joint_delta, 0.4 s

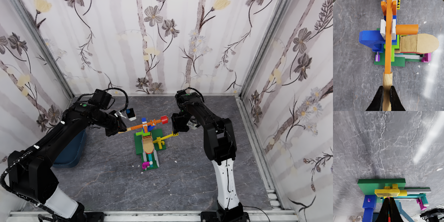R joints 19 128 111 -70 -20 97, 402 -107 91, -8 33 -94, -98 -21 1, 0. L joints -17 93 84 -57 22 53, 347 135 203, 24 -46 -86, -95 -28 -12, 8. Camera -128 -65 903, 64 0 -77, 0 -100 0

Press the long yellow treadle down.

R502503501504500498500 L504515484481490504499
